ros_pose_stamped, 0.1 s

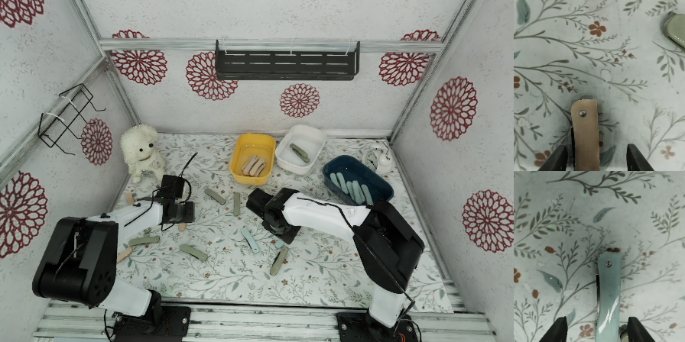R 258 -61 51, 27 -15 -95, -57 -82 -3, 49. L 324 281 26, 44 3 -90, 9 -100 1, 46. Camera -102 6 792, 63 3 -77, 3 -100 -1
right_pose: {position: {x: 0.2585, y: -0.0615, z: 0.0507}, orientation: {x: 0.943, y: -0.295, z: 0.152, w: 0.032}}
right_gripper: {position: 0.0486}
left_pose: {position: {x: 0.3240, y: 0.2811, z: 0.0259}, orientation: {x: -0.973, y: -0.043, z: -0.228, w: 0.006}}
left_gripper: {position: 0.0458}

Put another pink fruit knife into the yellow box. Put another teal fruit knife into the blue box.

right_pose: {position: {x: 0.2553, y: -0.0702, z: 0.0279}, orientation: {x: 0.937, y: -0.303, z: 0.164, w: 0.061}}
left_pose: {position: {x: 0.3310, y: 0.2888, z: 0.0243}, orientation: {x: -0.966, y: -0.040, z: -0.254, w: 0.013}}
left_gripper: {position: 0.0465}
